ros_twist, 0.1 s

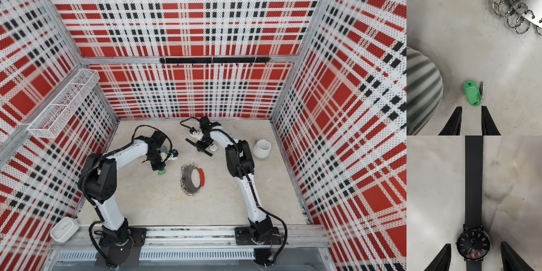R 485 -53 25, 20 28 -94, 79 -61 -1, 59. L 327 172 53, 6 -8 -100, -91 -41 -2, 24. Camera -127 -66 875, 64 0 -77, 0 -100 -1

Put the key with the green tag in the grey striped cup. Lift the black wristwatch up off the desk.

right_twist: {linear: {x: 0.002, y: 0.004, z: 0.023}, angular: {x: 0.02, y: -0.03, z: 0.01}}
right_gripper: {position: 0.060}
left_twist: {linear: {x: 0.003, y: 0.000, z: 0.004}, angular: {x: 0.00, y: 0.01, z: 0.03}}
left_gripper: {position: 0.024}
